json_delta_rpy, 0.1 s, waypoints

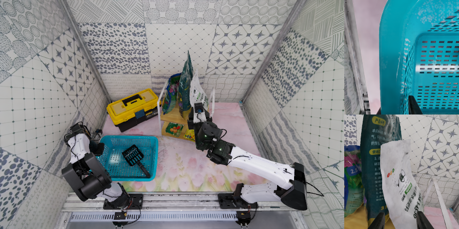R 318 -67 391, 100 0 1, 0 -98 20, 37. L 232 473 96, 14 3 -99, -1 -100 -3, 22. Camera -114 62 878, 63 -2 -77, -1 -100 2

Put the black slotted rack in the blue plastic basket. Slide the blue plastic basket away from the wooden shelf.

{"right": {"position": {"x": 0.0, "y": 0.0, "z": 0.1}, "rotation": {"roll": 0.0, "pitch": 0.0, "yaw": 0.3}}, "left": {"position": {"x": -0.9, "y": 0.8, "z": 0.4}, "rotation": {"roll": -0.2, "pitch": -0.3, "yaw": 0.4}, "grip": 0.21}}
